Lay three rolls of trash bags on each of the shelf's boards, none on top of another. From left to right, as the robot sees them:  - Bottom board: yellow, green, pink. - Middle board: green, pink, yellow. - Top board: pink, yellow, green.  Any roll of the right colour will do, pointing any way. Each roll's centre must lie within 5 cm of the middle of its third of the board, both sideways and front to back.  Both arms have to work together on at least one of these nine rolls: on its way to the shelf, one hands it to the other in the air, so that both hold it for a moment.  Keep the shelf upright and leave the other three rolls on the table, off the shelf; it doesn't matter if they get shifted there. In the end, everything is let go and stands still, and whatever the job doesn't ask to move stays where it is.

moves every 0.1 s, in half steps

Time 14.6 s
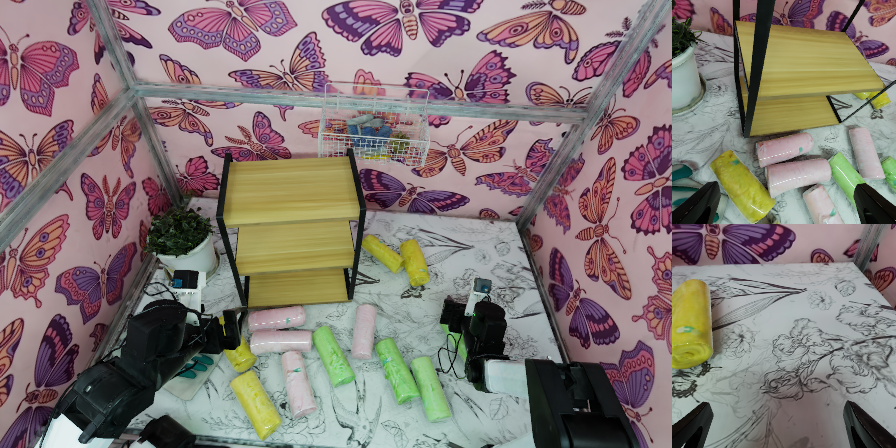C549 R591703365519543588598497480090 L451662335528551581595475483089

R488500494500498500495 L488500494502496499483
R473500488500494500495 L478502487503492498483
R448500474501490502500 L456504475508486497491
R431496465503486500500 L441508465509480496500
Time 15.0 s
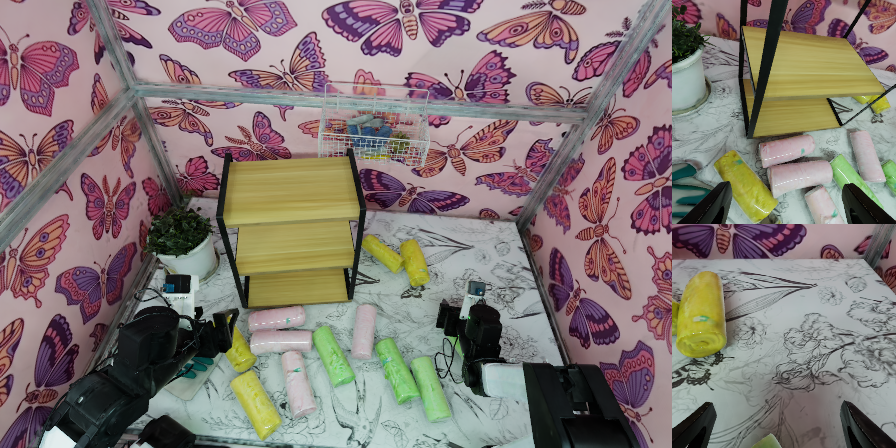C549 R585705363515544589599497485086 L448661333526548584595473486073

R424490460504486502500 L430512460509474496500
R427490460506488501500 L430514457508474497500
R430492460504488502500 L435516461506472498500
R433496458504488502500 L441518462506474498500
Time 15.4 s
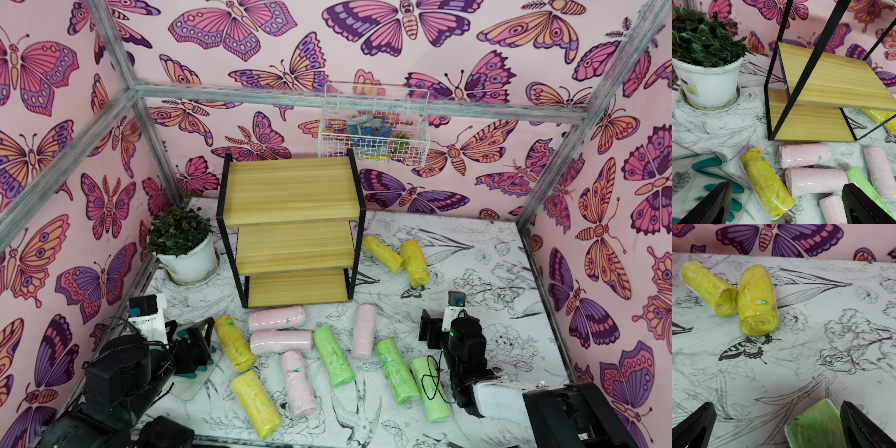C549 R572704356505543590600497496086 L438661327516540590596471496073

R434494459505490504500 L456518468503480500500
R433496458505490504500 L462516473502482499500
R434496459504490502500 L475512484498488501500
R436494458505490504500 L483512490498490501500
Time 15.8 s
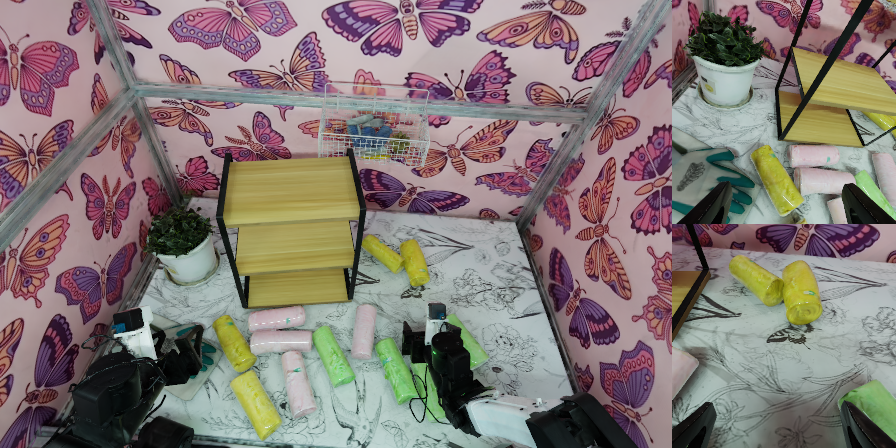C549 R558704350494541591600497507086 L434662324510538592595470502073

R439492459505490504500 L488510494498494501500
R439494456505490504500 L490508497
R439496456504490502500 L492504496
R439496456504492502500 L495504496
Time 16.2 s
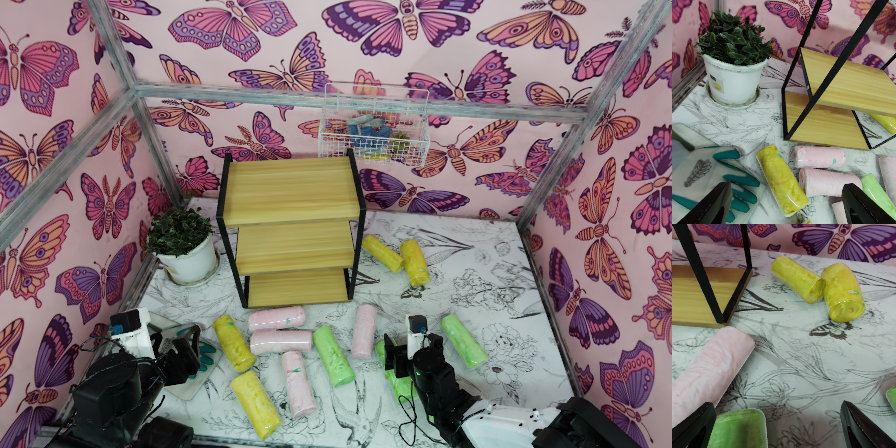C549 R546703342484540590598498519086 L432663323507539592595470505073

R442496456504492502500 L499502496
R443496458504492502500 L500502497
R444498459504492502500 L502502499
R441498459501492502500
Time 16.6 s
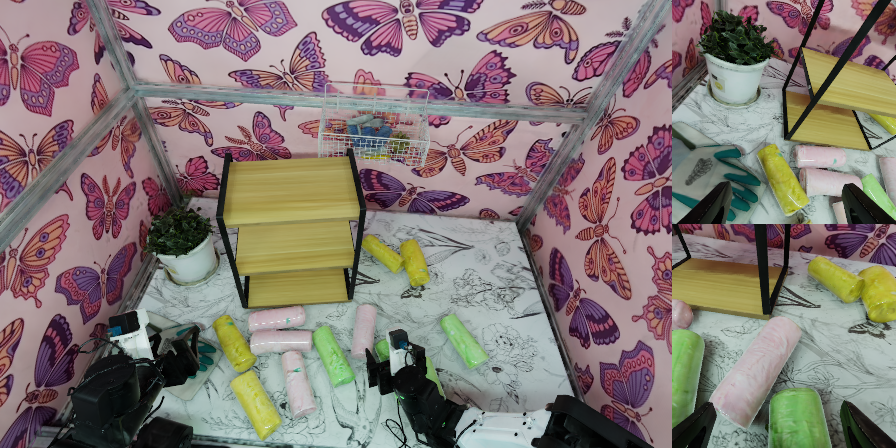C549 R534704334474539588596497529086 L432663323507539592595470506073

R440496460502492503500
R434488462504492505500
R436488465504492505500
R445488471504494505500 L496500501
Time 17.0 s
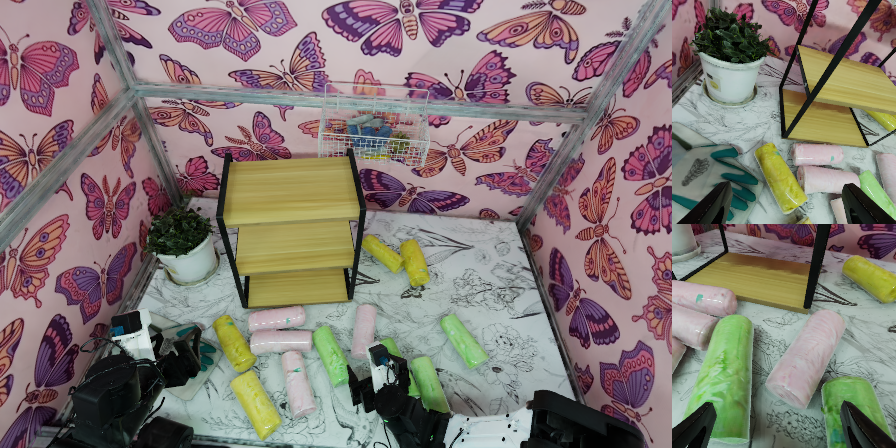C549 R524704327466539586593497538086 L433664323509539592595470503073

R458488477504496505500 L496500501
R466490481502498503500 L496500501
R469490486
R472490489502500503500
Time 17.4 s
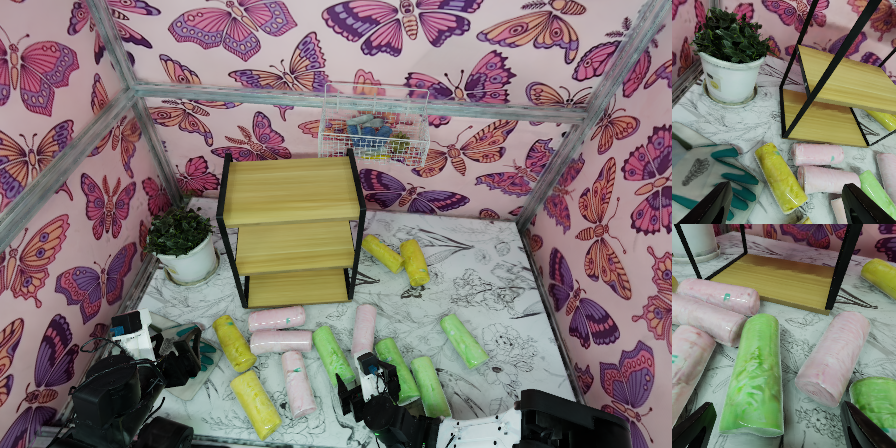C549 R517704323462538584591498542086 L433664323509539592595470504073

R478492491
R482494493504500502500
R482492493
R482492493
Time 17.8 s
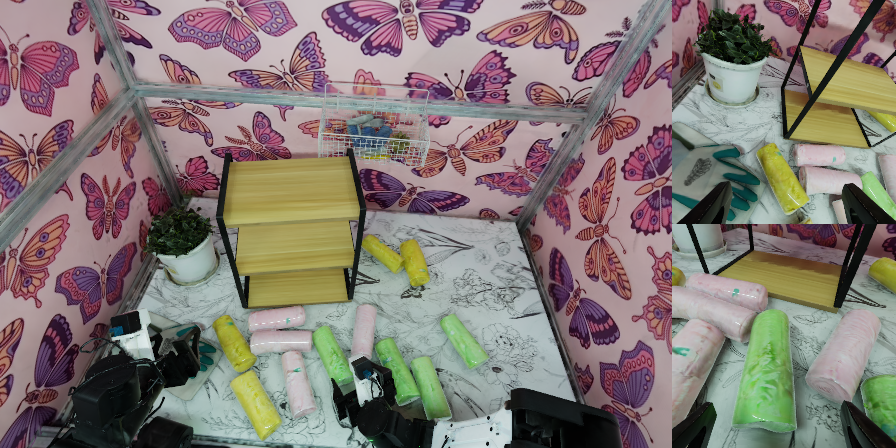C549 R515705321460538583590497544086 L432664323508539592595471505073

R478486494504500505500
R480484497503500508500
R487486500502502506500
R491486502502502506500
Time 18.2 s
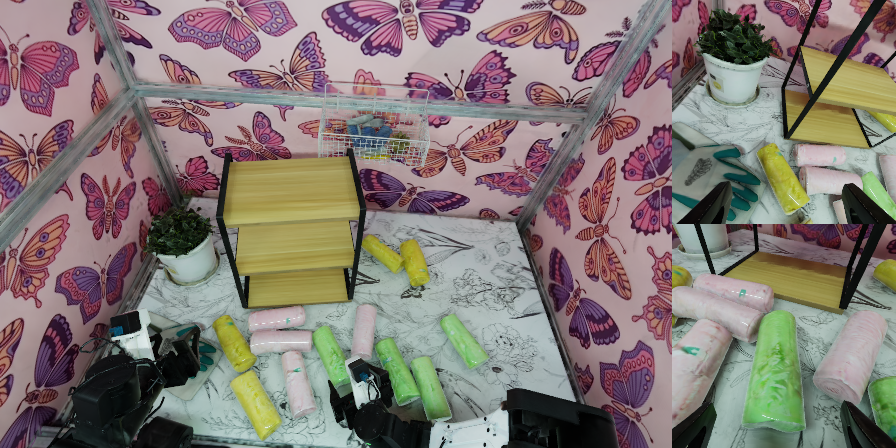C549 R513704320459538583589497545086 L432664323508539592595471505073

R491486502502502506500
R491488502504502505500
R491488502504502505500
R494488502504502505500
R497490502
R498494501
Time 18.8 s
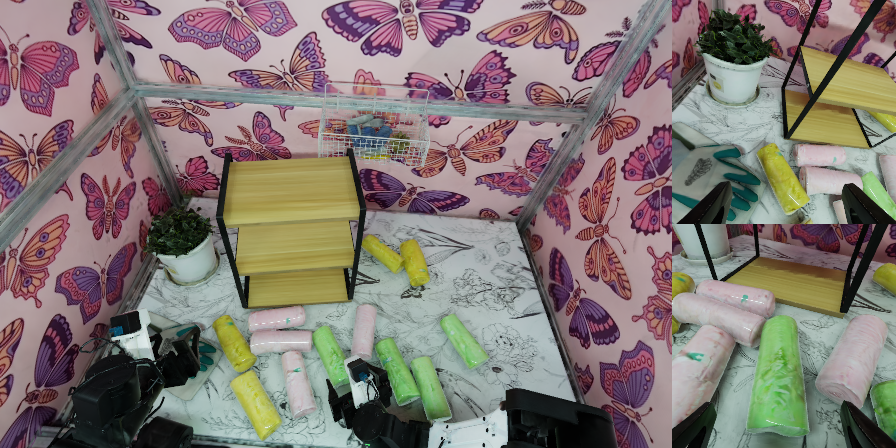C549 R512703320459536584590498544085 L432664323508539592595471505073

hold
hold
hold
hold
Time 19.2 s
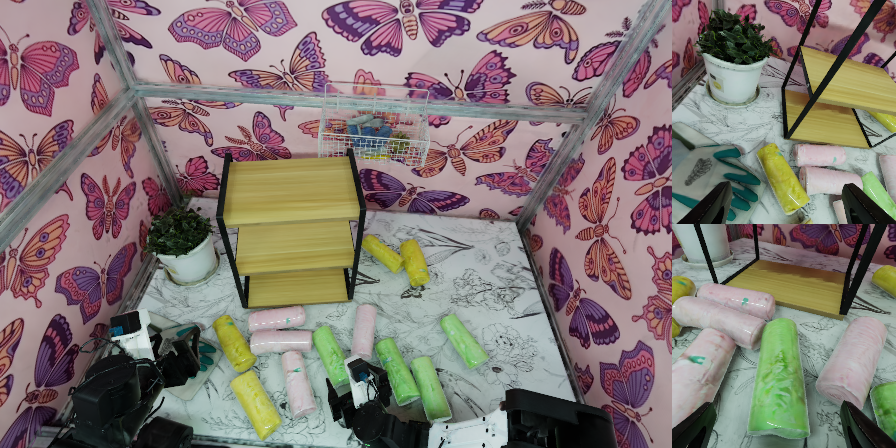C549 R512702320459535584590498544085 L432664323508539592595471505073

hold
R497510502
R495518506
R491536512
R488544517500498503500
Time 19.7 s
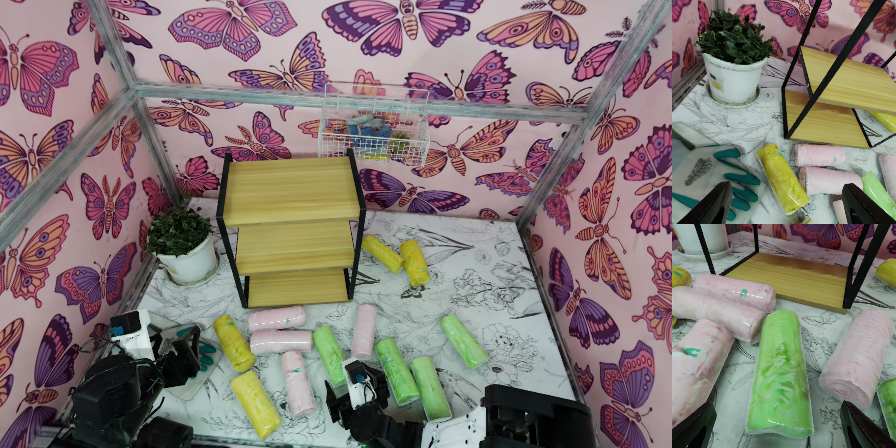C549 R511706320460537584590497544085 L432664323507539592595471505073

R486548521
R484542525500498507500
R482528523502496509500
R482520519503496510500
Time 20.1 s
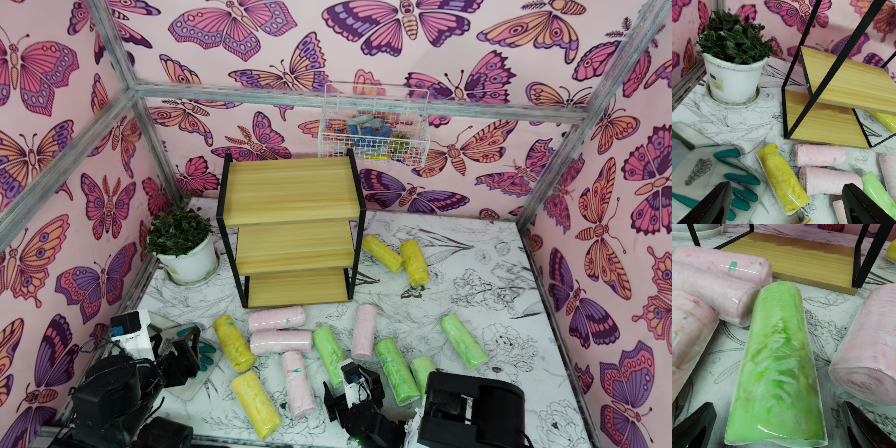C549 R510717323461539584590496543085 L432664323507539592595471505073

R485510514503496510500
R488508511502496506500
R493500508502496503460
R498498507501496502460
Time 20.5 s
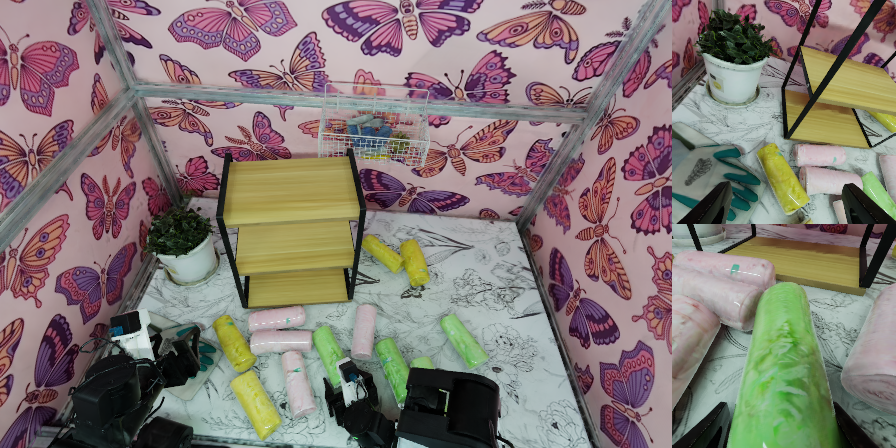C549 R508718325459536584590499544057 L432664323508539592595471505073

R502502503500496500460
R504504502499496498477
R504504502500498497483
R504504502500498497484
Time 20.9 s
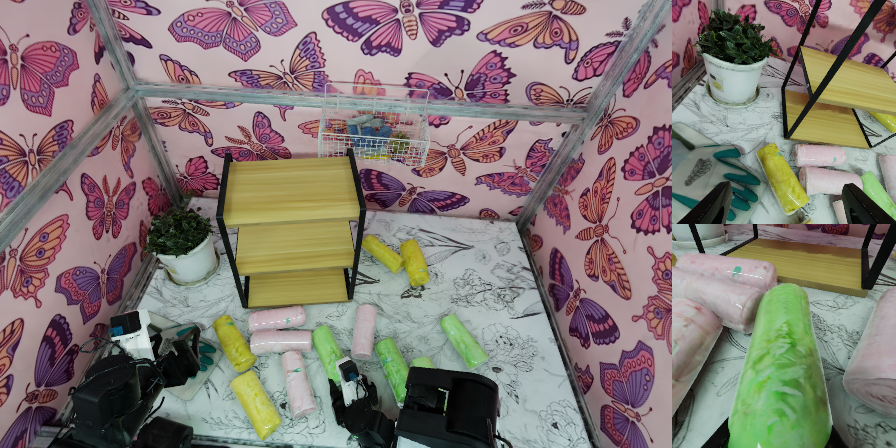C549 R508718325459536584590500544042 L432664323508539592595471505073

R506504501500498497484
R506490498
R506478495
R507454492
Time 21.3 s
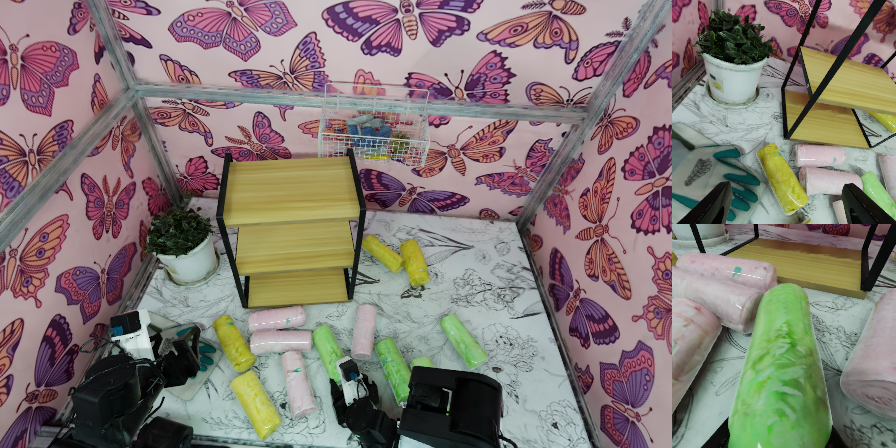C549 R508717325458536584589499545042 L432664323508539592595471505073

R506436491
R512428496502506499490
R522438499502512496490
R523442500504518492490
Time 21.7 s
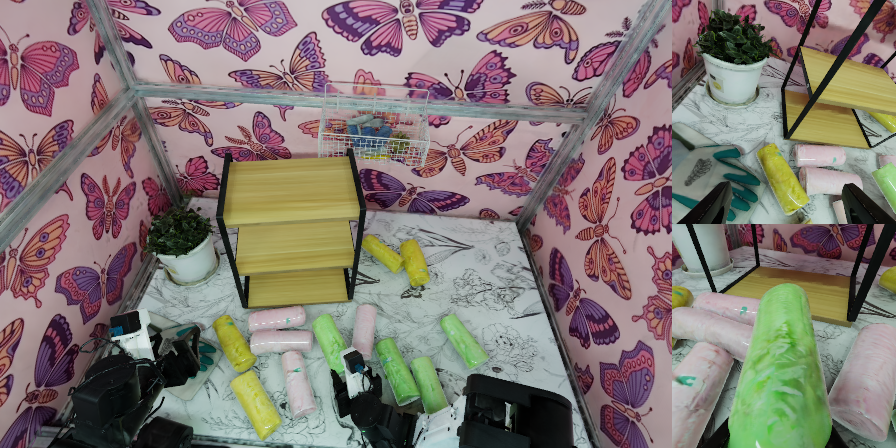C549 R509704325459532585590501543042 L432664323508539592595471505073

R517434502506520495490
R505422504508524497490
R499416506509526498490
R494416505508528497490
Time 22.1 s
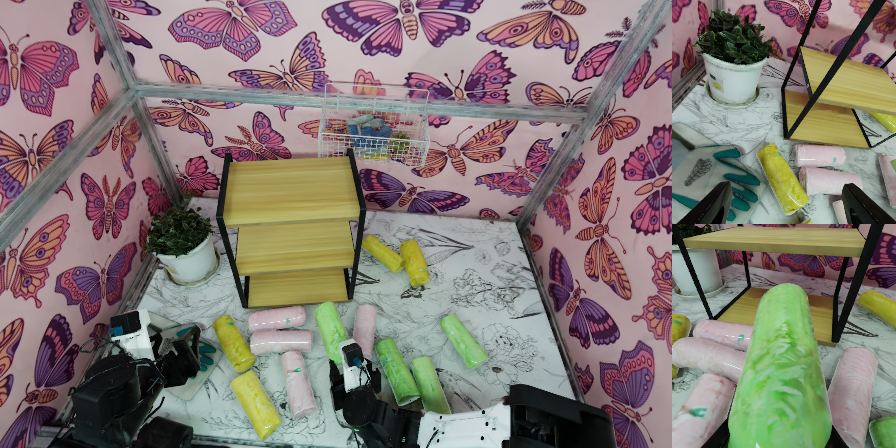C549 R508691326466527590593500535042 L432664323508539592595471505073

R492418503506528495490
R490418503505528496490
R487418502505528496490
R485418506505528496490
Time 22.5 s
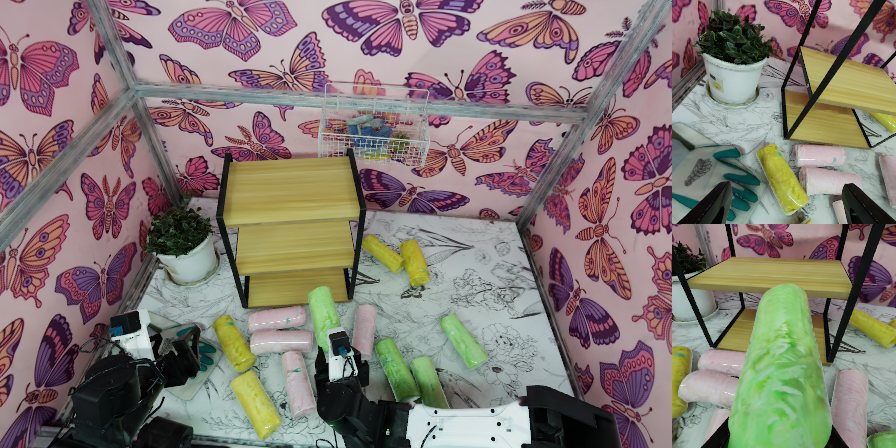C549 R502678328475524594597500525042 L432664323508539592595471505073

R483422508505530494490
R478438517503530490490
R472450523502528489490
R471466537500526490490
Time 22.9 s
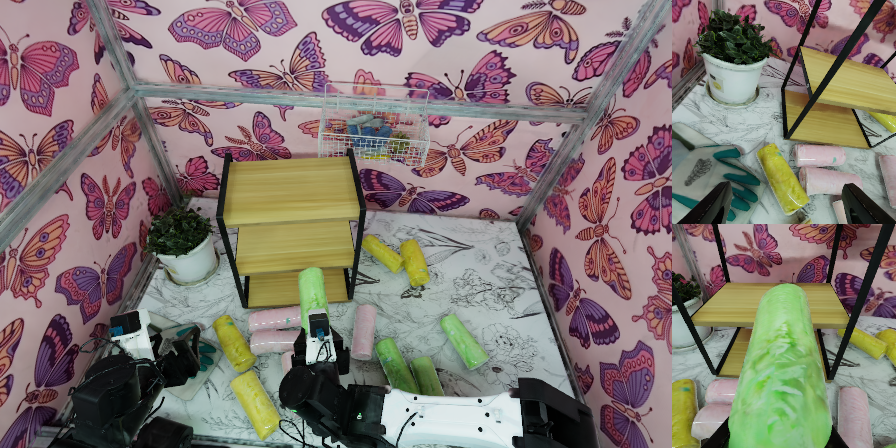C549 R494667331486523596599500514042 L432664323508539592595471505073

R472476549498526491490
R472486559496524491490
R473490563494522492490
R469490561494518495490
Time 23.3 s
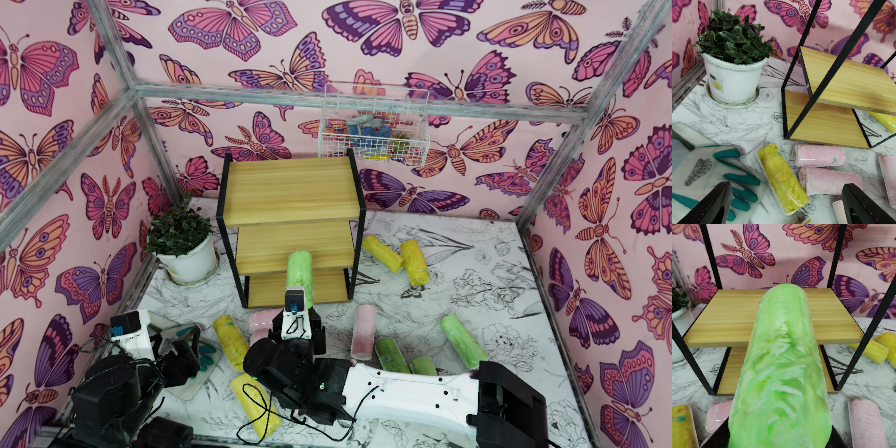C549 R486665341496526597600499505042 L432664323508539592595471505073

R466492558494512495490
R458492554494506495490
R451492552494500495490
R445490544494496495490
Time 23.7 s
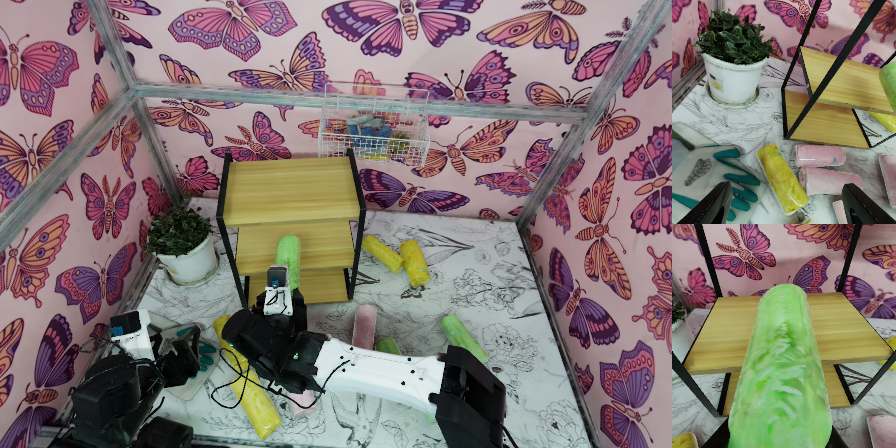C549 R478665351499528596600500501042 L432664323508539592595471505073

R448492534494492495490
R458492524495490494490
R465494517495490494490
R470494513498492494490
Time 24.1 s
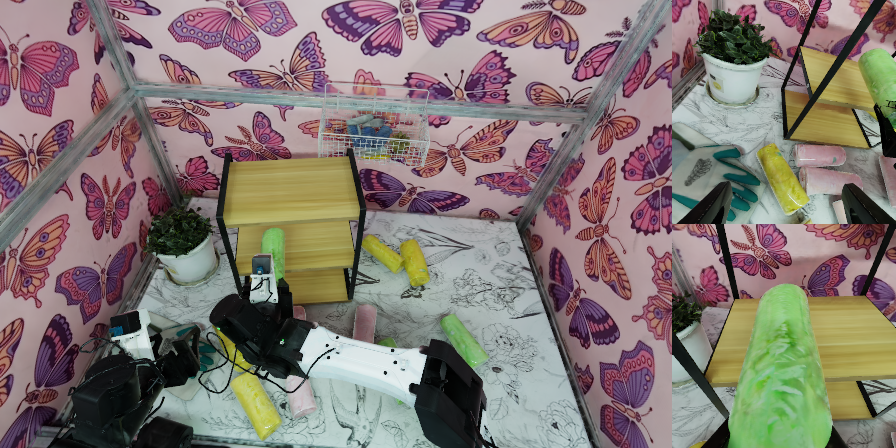C549 R470664356495530595600499506042 L432664323508539592595471505073

R473492511499494496490
R478492507499494496490
R482490506
R483488508
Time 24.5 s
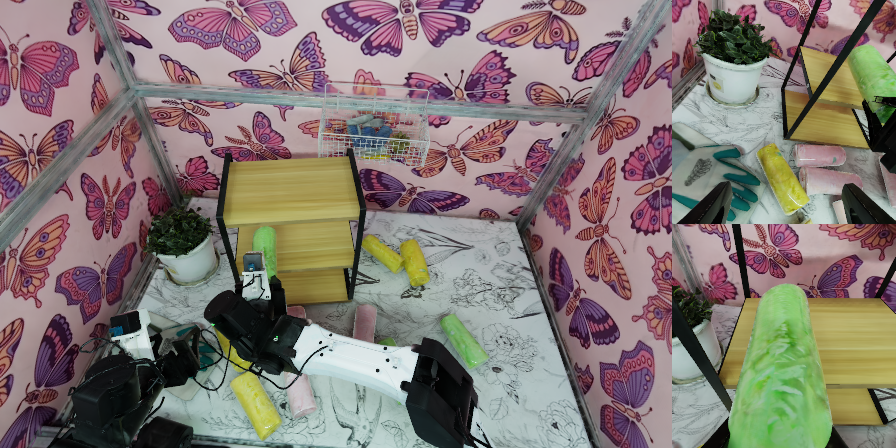C549 R466665357491531595600499509042 L432664323508539592595471505073

R483488508499496498490
R485492506
R491494504
R496494501
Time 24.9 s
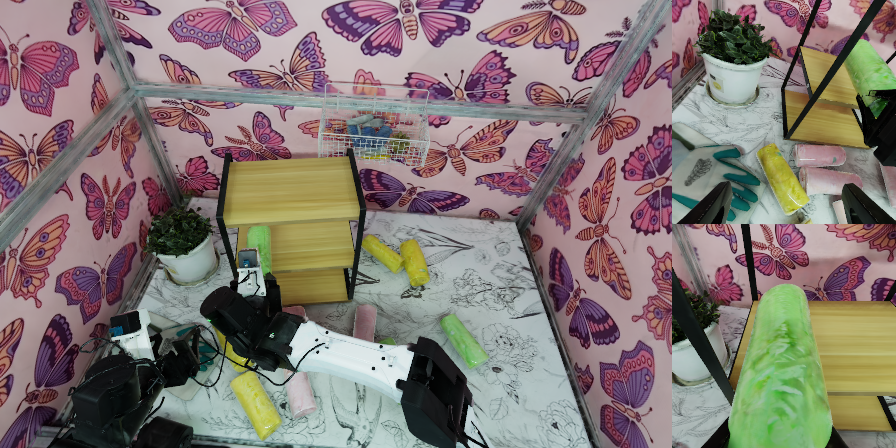C549 R464664358489531595599499511042 L432664323508539592595471505073

R500496500
R502494499
R502494499
R502494499
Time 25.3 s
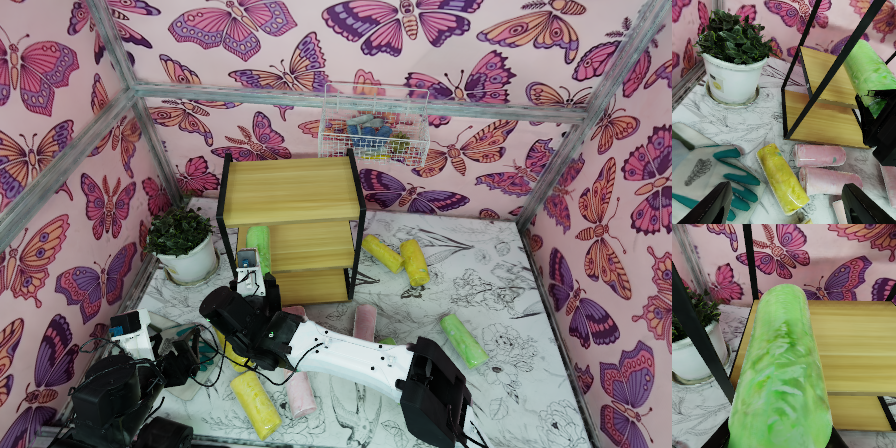C549 R464664358489531594599499512042 L432664323508539592595471505073

R502494499
R502496499
hold
hold
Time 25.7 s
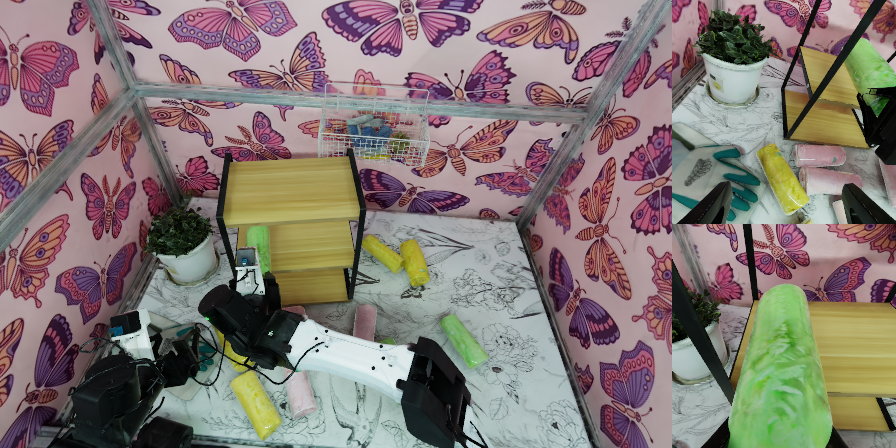C549 R464663358490532594599498512042 L432664323508539592595471505073

hold
hold
hold
hold
R500502517
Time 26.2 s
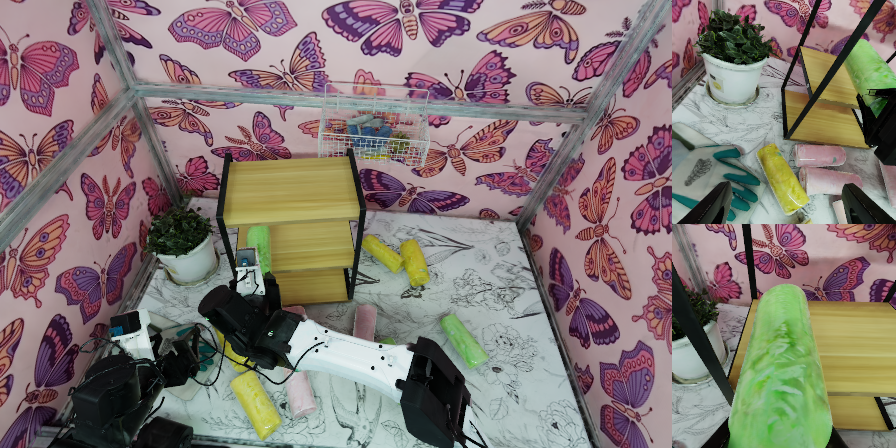C549 R464664358490532594599497511042 L432664323508539592595471505073

R498508534
R495520556
R494528572
R490534576
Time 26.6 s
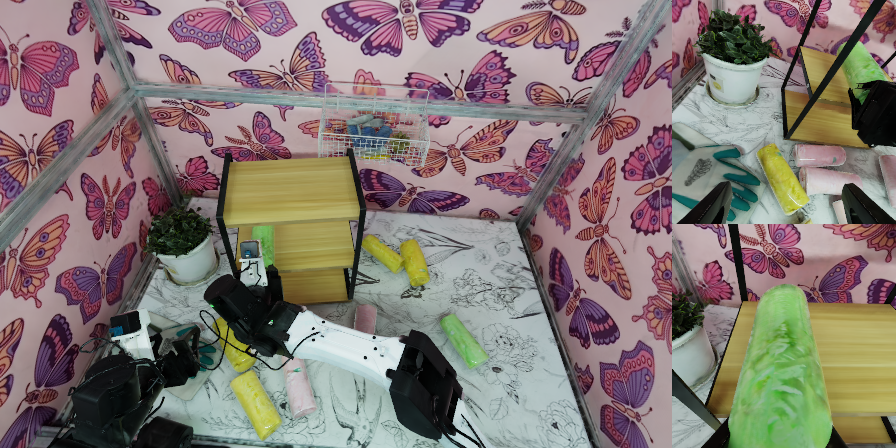C549 R465667365493532595600496508041 L432664323508539592595471505073

R485534569501494504490
R478524554502492506490
R477516542502492506490
R479502528502492509490
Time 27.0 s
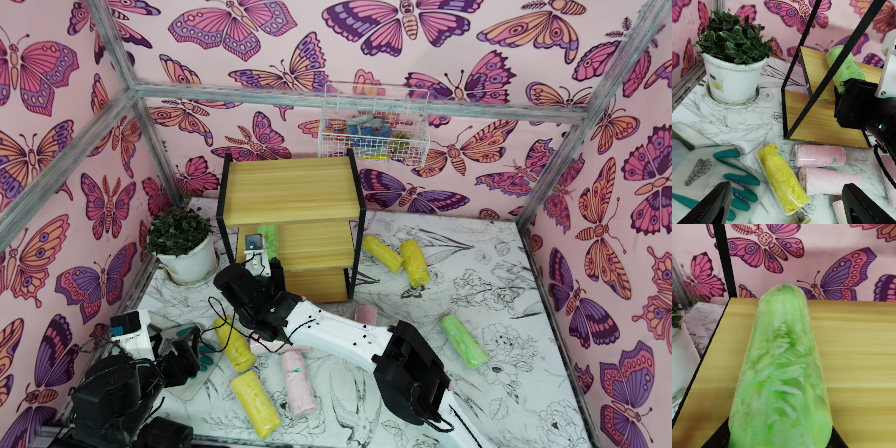C549 R464674376495532595600495507041 L432664323508539592595471505073

R482494519502492509490
R486494511500492507529
R485496506502494506529
R486498505501494504521
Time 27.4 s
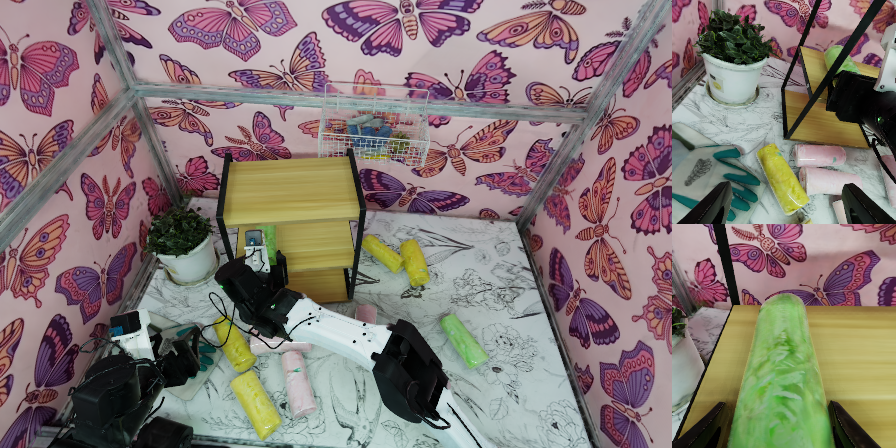C549 R464673378493531595600497508069 L432664323508539592595471505073

R487504502500494503500
R490506503498494501500
R491508502498494501500
R494506482
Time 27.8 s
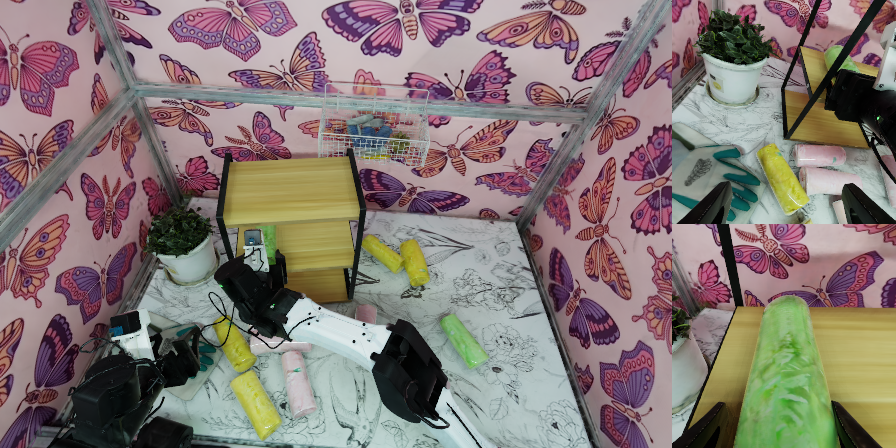C549 R463672378492531595600498509069 L432664323508539592595471505073

R499504463
R505498436
R510476414
R508466401500496500508
